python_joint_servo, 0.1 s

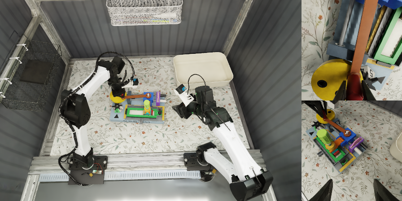R joints 17 46 48 -44 -18 -16, 225 -176 219, 57 52 -64, 67 -74 0, 64. L joints -23 114 101 -74 8 53, 353 126 120, -1 -15 -99, -97 -22 4, 21. Camera -182 -48 959, 50 1 -86, -3 -100 -3
right.servo_j([0.303, 0.802, 0.838, -0.767, -0.319, -0.280])
right.gripper.move(0.064)
left.servo_j([-0.406, 1.991, 1.768, -1.285, 0.142, 0.931])
left.gripper.move(0.021)

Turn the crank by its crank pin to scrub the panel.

right.gripper.move(0.065)
left.servo_j([-0.380, 1.913, 1.636, -1.325, 0.045, 0.908])
left.gripper.move(0.000)
